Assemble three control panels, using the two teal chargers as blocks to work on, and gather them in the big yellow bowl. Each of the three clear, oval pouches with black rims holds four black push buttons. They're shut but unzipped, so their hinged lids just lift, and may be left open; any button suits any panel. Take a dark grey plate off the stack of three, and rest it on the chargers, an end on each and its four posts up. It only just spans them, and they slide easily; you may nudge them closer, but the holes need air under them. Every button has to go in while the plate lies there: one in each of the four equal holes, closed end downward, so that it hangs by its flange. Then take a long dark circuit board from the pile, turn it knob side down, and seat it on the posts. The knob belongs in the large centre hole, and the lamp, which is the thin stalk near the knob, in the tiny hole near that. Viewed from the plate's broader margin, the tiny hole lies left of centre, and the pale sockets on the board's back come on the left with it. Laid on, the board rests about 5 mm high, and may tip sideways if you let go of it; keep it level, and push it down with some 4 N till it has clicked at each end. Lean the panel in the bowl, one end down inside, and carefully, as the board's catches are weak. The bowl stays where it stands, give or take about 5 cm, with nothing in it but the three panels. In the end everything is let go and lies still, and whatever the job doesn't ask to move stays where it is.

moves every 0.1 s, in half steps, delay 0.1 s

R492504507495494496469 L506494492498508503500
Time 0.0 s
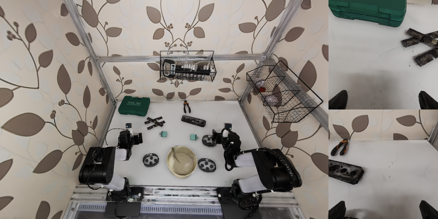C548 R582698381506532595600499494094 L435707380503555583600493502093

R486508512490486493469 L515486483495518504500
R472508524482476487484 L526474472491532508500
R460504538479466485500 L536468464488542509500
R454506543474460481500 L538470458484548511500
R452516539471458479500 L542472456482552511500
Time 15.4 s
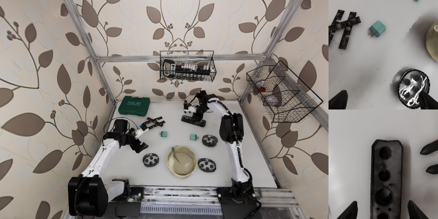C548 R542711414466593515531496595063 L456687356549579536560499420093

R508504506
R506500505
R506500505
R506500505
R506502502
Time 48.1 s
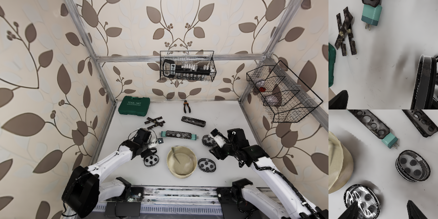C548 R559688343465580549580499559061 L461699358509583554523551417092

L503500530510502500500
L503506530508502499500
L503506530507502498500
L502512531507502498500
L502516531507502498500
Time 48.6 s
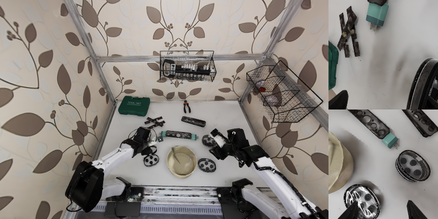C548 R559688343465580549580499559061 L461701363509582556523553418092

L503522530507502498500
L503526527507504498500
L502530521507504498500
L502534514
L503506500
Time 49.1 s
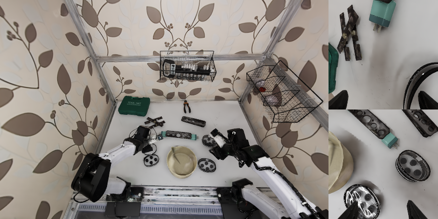C548 R559688343465580549580499559061 L461705368509581557523554419092

L504478488505504496500
L508458469500506493500
L513452455494512491500
L520472445482518487500
L527496440473522485500
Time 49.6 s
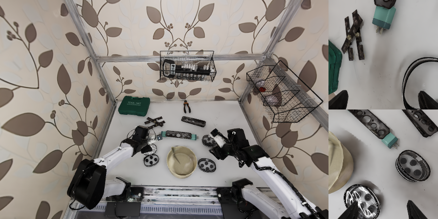C548 R559688343465580549580499559061 L462698365515580558522554419092

L531514434467526483500
L534518431466528482500
L536510434467528481500
L538504438471528479500
L530502453477522483500
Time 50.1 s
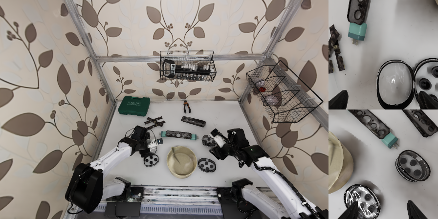C548 R559688343465580549580499559061 L466701355529587539515537408092

L526504455479520485500
L524504458481518486500
L522504459481518486500
L518504466484516488500
L515504469486514489500
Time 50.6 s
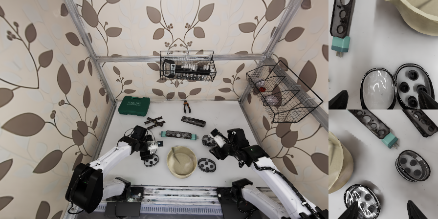C548 R559688343465580549580499559061 L470701349540588526508525403092

L516504472487514491500
L516504472487512491500
L516504472486512492500
L515504473486512492500
L511502478490510493500
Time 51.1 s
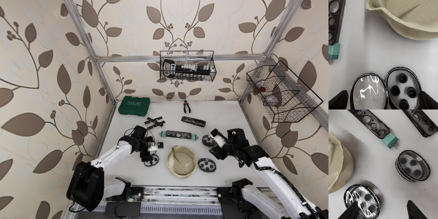C548 R559688343465580549580499559061 L473702345545588517503517402092

L509502482494506495500
L505502486495504496500
L504502488495504496500
L505502486495504496500
L504502488495504496500
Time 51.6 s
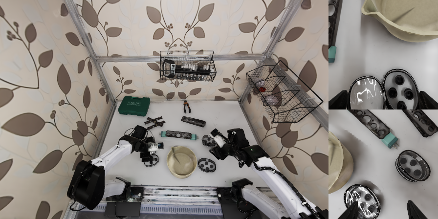C548 R559688343465580549580499559061 L473702345547587515502516401092

L503502490
L502502491
L499504494
L498504496
L498504499
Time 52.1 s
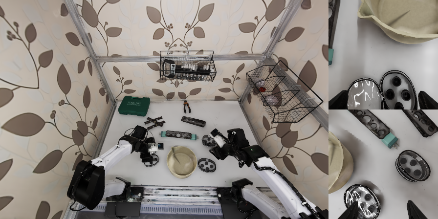C548 R559688343465580549580499559061 L474702343548587513500514401092

L498504499
L500504497
L500504497
L498504499
L498504499
L500502497
L498502499
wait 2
L500512497499504502495
L501522496498510503495
L502536494495516504494
L505536496496518502494
L507532498497518500494
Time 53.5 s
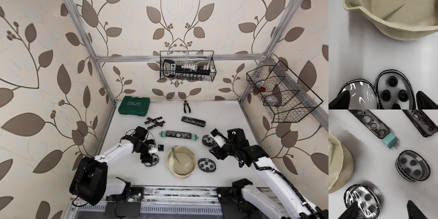C548 R559688343465580549580499559061 L473706342547588507496510401085

L507520500500516500494
L506516502501514498494
L507514500501512498494
L507514500500510500494
L507514498500510500494
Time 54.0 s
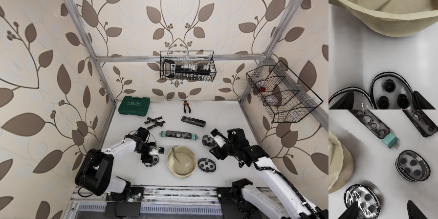C548 R559688343465580549580499559061 L474711341546589501488507401074

L505516496498510499494
L507514498498510499494
L507510498498508499494
L507504498500506500494
L506498499501504498494
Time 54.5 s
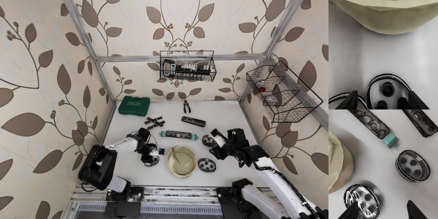C548 R559688343465580549580499559061 L474714340545589497484505401064

L506498499501504498494
L504498501501502498494
L506498499501504498494
L504498501501502498494
L504498501501502498494
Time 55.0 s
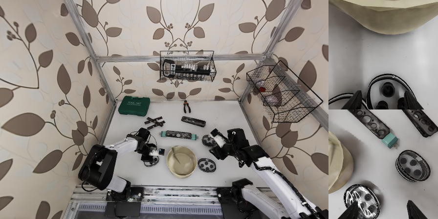C548 R559688343465580549580499559061 L474714340545589497483506402053

L504498501501500498494
L503498500500500500494
L503498500500500500494
L501498498500500500494
L500498500500500500494
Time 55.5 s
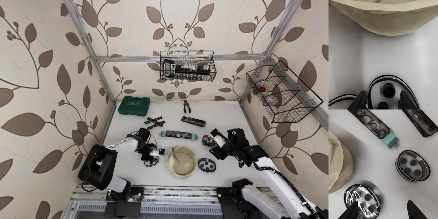C548 R559688343465580549580499559061 L474714341545589497482506402042

L500498500500500500494
L500500500500500500494
L500500500500500500494
L500500500500500500494
L500500500500500500495
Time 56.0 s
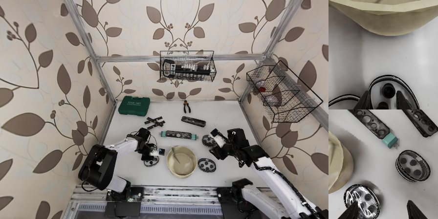C548 R559688343465580549580499559061 L474714341545589497482506402032

hold
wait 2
L498506496496500502500
L498512493493500502500
L498514493493500502500
L496518492490500503500
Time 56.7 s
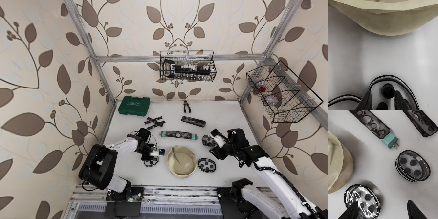C548 R559688343465580549580499559061 L474715340545589496482505402029

L496518492490500503500
L496518489489500504500
L494518491489500504500
L496512495493500502500
L497508498
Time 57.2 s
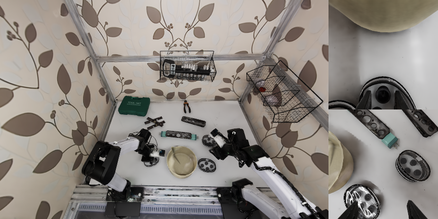C548 R559688343465580549580499559061 L474718339543590492482499402029

hold
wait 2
L500502500499500502495
L499502502499500502495
L499500502499500502494
L499500502500500500494
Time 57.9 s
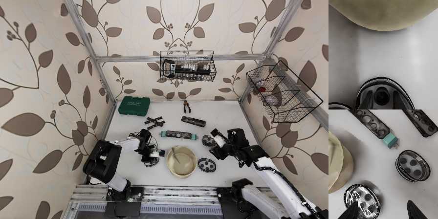C548 R559688343465580549580499559061 L474719338543590490482498402023

L499498502500500500494
L499500502500500500494
L500500500500500500495
L500500500500500500495
L500472500507500498507
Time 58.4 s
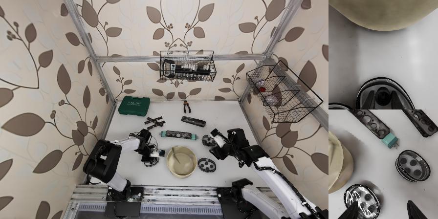C548 R559688343465580549580499559061 L474719338543590490482498402020

L500446497514498495500
L504404501514498495500
L508376506511498496500
L516366512503496500500
L520370507493494502500
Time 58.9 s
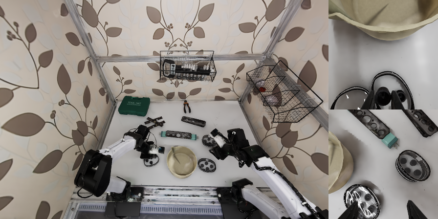C548 R559688343465580549580499559061 L475703341546589498482508402020

L532408511489492504500
L540446520486490505500
L547478530486488505500
L534494525488488506500
L539502534495488504500
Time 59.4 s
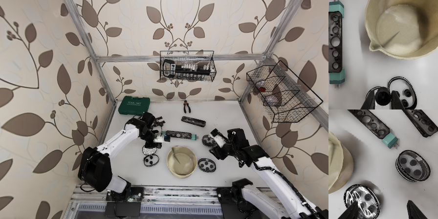C548 R559688343465580549580499559061 L484687348547588497483505402020

L547512544498488503500
L558520556500488503500
L546518552503488502500
L547518554506488502500
L553520559507486500500
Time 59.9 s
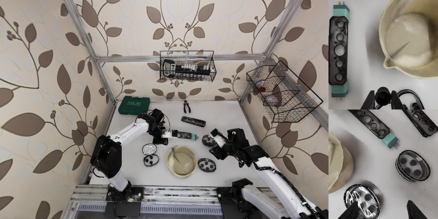C548 R559688343465580549580499559061 L493690354545589494487500401020

L565528567506486499500
L550526554504488501500
L548526556504488501500
L552524558506488502500
L563528566507488500500
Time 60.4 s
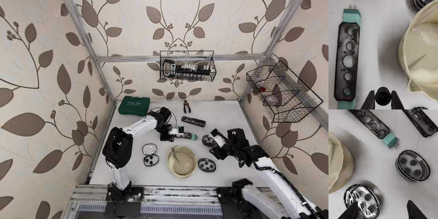C548 R559688343465580549580499559061 L504696364545589495492498400020

L549526551506490502500
L548528550504490501500
L548524553504490501500
L554526558506490499500
L549528551504490501500
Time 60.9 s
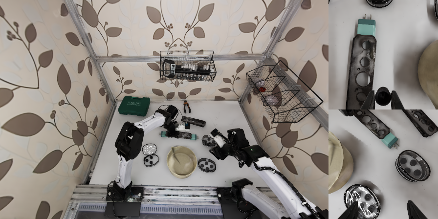C548 R559688343465580549580499559061 L515702373546589496495498400020

L531520533504492501500
L524518528506492502500
L519518524506492502500
L521522528506494502500
L519524524506494502500
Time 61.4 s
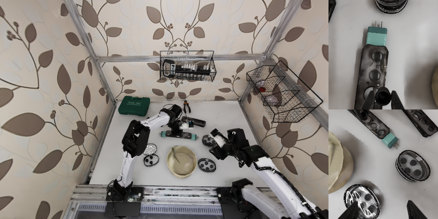C548 R559688343465580549580499559061 L519705376545589496497497400020

L518522523506494502500
L516518522506494502500
L518516523507496500500
L518516523507496500500
L515516521504496501500
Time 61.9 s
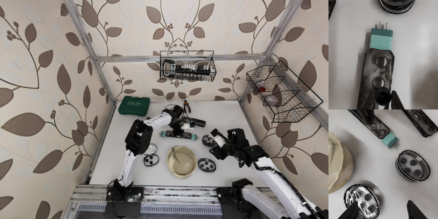C548 R559688343465580549580499559061 L521709378545589496498497400020

L513512517504496501500
L509508514504496501500
L506506512504496501500
L507504510506496502500
L507504510506496502500
L506504512506496502500
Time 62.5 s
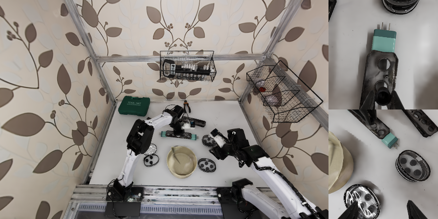C548 R559688343465580549580499559061 L522710379545589497498497400020

L504504511504496501500
L503504510
L501502506
hold
hold
